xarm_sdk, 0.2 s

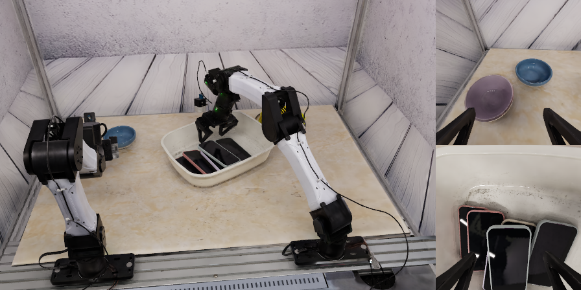R 459 -29 92, 8 29 -95, 61 -77 -19, 87. L 392 348 129, 90 20 -38, 18 -98 -7, 87. Camera -614 38 865, 79 -6 -60, -9 -100 -1
right.set_servo_cartesian([459.0, -29.4, 91.6, -168.9, -13.9, 36.0])
right.set_gripper_position(850)
left.set_servo_cartesian([392.0, 347.7, 128.5, -169.7, -67.3, 1.1])
left.set_gripper_position(850)

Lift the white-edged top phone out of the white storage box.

right.set_servo_cartesian([452.7, -24.9, 68.4, -168.3, -11.3, 36.0])
